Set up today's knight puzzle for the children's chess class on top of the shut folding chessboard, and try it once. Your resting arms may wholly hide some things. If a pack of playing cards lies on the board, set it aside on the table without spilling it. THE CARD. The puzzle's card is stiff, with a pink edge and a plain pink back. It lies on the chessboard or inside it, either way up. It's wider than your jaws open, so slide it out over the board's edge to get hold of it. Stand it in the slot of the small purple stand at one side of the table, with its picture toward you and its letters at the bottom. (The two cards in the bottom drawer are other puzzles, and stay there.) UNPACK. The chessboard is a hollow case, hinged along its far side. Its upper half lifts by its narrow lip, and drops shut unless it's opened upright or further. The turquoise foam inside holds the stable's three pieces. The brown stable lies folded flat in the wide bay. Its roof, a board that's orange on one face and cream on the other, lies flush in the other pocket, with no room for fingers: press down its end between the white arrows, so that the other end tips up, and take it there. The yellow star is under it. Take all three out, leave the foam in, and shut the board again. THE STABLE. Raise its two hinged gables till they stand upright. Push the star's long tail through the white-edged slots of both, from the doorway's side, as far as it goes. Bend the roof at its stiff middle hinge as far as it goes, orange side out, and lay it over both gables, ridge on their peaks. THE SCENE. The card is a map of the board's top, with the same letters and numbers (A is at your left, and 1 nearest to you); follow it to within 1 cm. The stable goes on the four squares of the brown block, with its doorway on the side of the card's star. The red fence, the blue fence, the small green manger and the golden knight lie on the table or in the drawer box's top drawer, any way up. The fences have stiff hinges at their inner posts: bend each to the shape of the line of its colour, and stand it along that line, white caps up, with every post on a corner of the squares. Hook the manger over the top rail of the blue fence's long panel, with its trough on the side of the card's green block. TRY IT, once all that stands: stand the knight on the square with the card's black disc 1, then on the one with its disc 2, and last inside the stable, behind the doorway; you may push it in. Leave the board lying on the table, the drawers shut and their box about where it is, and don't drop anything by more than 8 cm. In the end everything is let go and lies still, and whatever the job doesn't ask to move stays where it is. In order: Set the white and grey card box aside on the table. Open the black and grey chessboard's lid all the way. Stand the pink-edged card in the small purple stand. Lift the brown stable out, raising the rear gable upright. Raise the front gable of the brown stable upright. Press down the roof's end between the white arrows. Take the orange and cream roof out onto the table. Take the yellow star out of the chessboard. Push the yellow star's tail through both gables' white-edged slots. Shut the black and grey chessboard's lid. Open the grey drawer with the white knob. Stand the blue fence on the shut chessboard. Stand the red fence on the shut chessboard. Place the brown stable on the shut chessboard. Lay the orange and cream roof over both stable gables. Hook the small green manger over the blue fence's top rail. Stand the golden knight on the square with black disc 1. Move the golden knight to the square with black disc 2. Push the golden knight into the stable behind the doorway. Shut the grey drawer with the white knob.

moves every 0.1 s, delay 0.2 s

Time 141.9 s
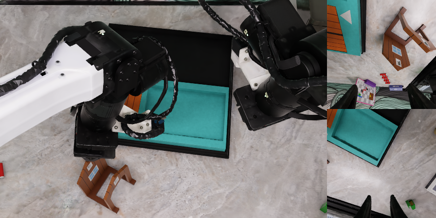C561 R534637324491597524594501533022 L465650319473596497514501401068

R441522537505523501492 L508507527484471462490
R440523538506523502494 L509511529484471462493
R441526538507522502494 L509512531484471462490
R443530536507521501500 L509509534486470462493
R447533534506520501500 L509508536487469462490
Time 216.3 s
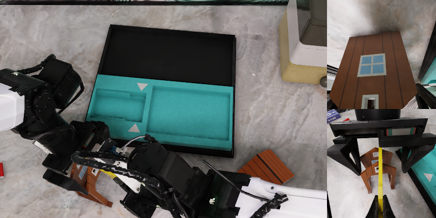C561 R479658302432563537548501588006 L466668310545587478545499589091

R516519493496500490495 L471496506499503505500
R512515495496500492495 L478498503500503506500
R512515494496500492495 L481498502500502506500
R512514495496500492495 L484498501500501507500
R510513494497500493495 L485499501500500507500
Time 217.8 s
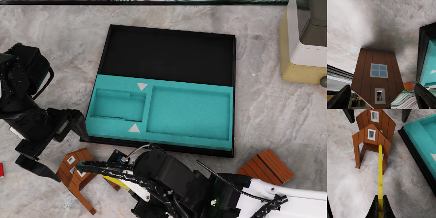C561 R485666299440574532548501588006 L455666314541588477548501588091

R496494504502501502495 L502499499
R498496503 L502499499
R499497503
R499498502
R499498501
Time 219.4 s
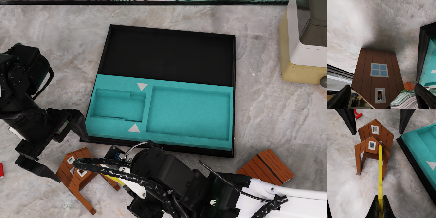C561 R483663300438571534549500587006 L456666314541588477548501588091

hold
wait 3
L504504499
L507506497500501501500
L510509495501501502500
L511509496
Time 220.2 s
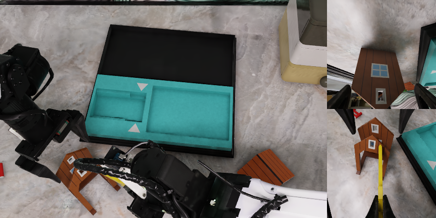C561 R483664300438571534549500587006 L456667313541588477548501588091

L510509497502500503500
L508508500502499503500
L505506501503499503500
L503505502503499502500
L500505503502500502500
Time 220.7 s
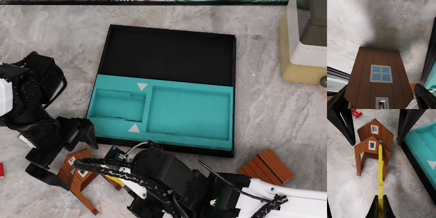C561 R483664300438571534549500587006 L460669310540589476548502587091

L500504503
L500504503
L500504503
L499504503
L499504503
L499503502501500502483
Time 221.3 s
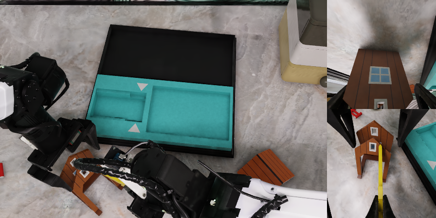C561 R483664300438571534549500587006 L461670310540589478548501588091

L500503502500500501483
L500502501500500501491
L500502501
L500502501
hold
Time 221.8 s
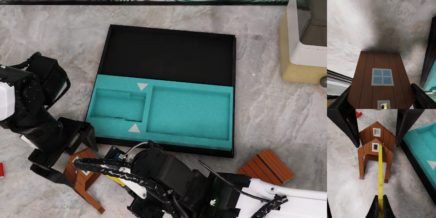C561 R483664300438571534549500587006 L460670311539590479548500588078

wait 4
L502501499501500504500
L504501498503500507500
L505500497505500511500
L503500497506499513500
L501500496507498514500
L501499495507498513500
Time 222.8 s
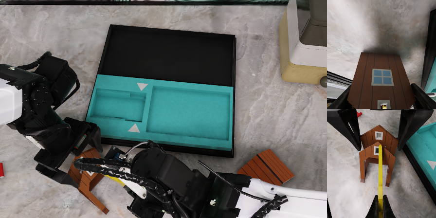C561 R483664300438571534549500587006 L463670311532593482549500587079

L500498495506498512500
L499498495505498511500
L498498495503498508500
L499497494502498506500
L499497494500499503500
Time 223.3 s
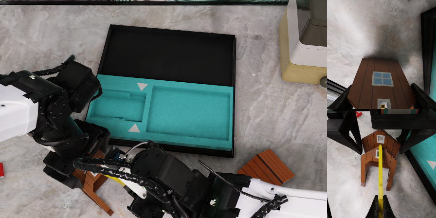C561 R483664300438571534549500587006 L464671311517598491549500587079

L499497494
L499496494
L499496494
L499496494
L499496494
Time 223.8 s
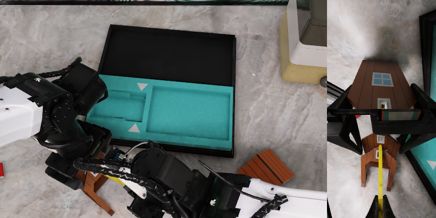C561 R483664300438571534549500587006 L464671311514599492548500588078

L499496494
L499496494
L499497494
L499497494
L499497495
L500497497
R501501502 L501497498
R502501501 L502498501
L501500506
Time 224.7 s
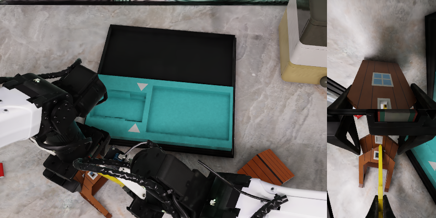C561 R483664300438571533548501588006 L464670308513599489548503587078

L501500506
L502500506
L502500505
L502500504
L502500504
L501500503
R500501498 L501500502
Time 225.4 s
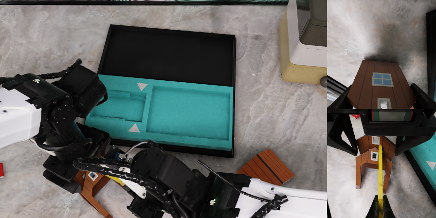C561 R483664300438571534549500587006 L464670308514599490548502587078

R500501498
R500501498
L501500501501500500514
R500501498 L501500501501500499514
L500500501501500500509
L497501500
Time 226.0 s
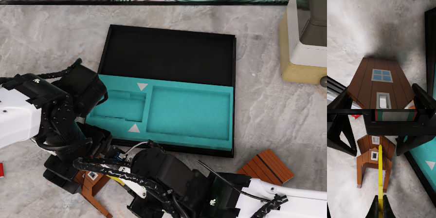C561 R483664300439571535549500587006 L465670309516598491548500587091

L496502499
L496502499
L493501501498499499500
L489499503496499496500
L484497505494499491500
L483494505491501487500
L484493504490503483500
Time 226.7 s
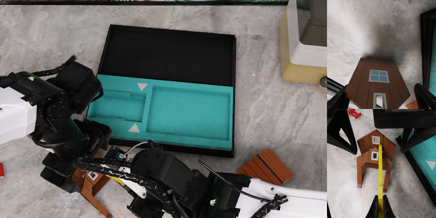C561 R483664300439571534549500587006 L462669311520598490546499589091

L486491503489504482500
L492493502491504484500
L497495500492505487500
L501496497493505490500
L502497498494504493500
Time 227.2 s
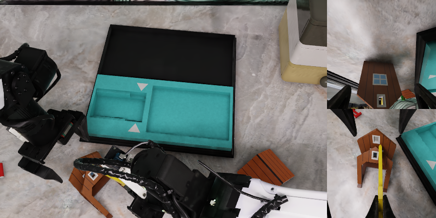C561 R483664300439571534549500587006 L455667314536592482545499589091

L502498498495502495500
L502499498496501497500
L501500499496500498500
L501500500497500498500
L501500500497500498500
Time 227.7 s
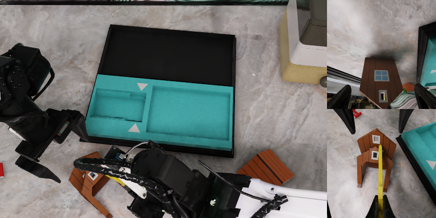C561 R483664300439571534549500587006 L456666313540589479548499588091

hold
hold
hold
hold
hold
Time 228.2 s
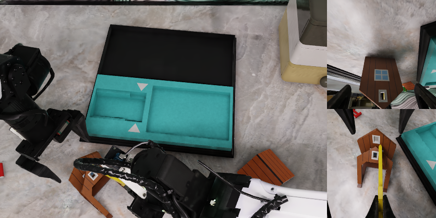C561 R483664300439571534549500587006 L456666313542588477548500588091

L499501500500500500472
L499501500500500501472
L500501500500500501485
L500500500
hold
